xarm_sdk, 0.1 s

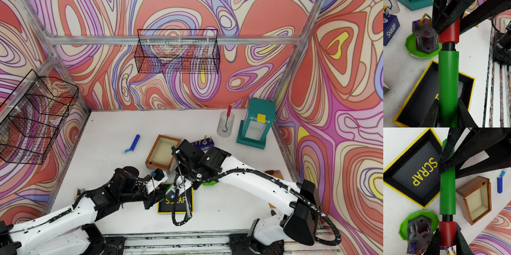R 199 -27 189, 26 35 -90, 57 70 43, 20. L 166 41 133, 23 -82 -52, -92 -36 15, 20. Camera -124 -49 874, 64 -2 -77, -3 -100 0
right.set_servo_cartesian([199.3, -27.0, 188.6, 154.3, -1.0, 141.1])
right.set_gripper_position(185)
left.set_servo_cartesian([165.9, 41.0, 132.5, 163.5, -57.0, -54.7])
left.set_gripper_position(189)

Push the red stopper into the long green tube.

right.set_servo_cartesian([197.0, -23.6, 185.4, 154.3, -1.4, 141.2])
right.set_gripper_position(0)
left.set_servo_cartesian([165.1, 40.0, 133.6, 163.5, -57.4, -54.7])
left.set_gripper_position(0)
